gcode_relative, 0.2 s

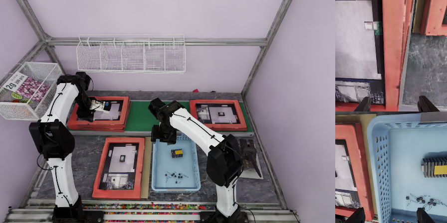R 295 -37 148, 2 18 -98, -1 -98 -18, 56. L 443 322 154, 8 1 -100, -100 -2 -8, 57. Camera -108 -61 873, 63 0 -78, 0 -100 1

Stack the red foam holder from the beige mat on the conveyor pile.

T1 G91 G1 X-25.3 Y48.7 Z-9.2 A-1.5 B0.6 C1.0 S57.0
T2 G91 G1 X0.0 Y0.0 Z0.0 A0.0 B0.0 C0.0 S57.2
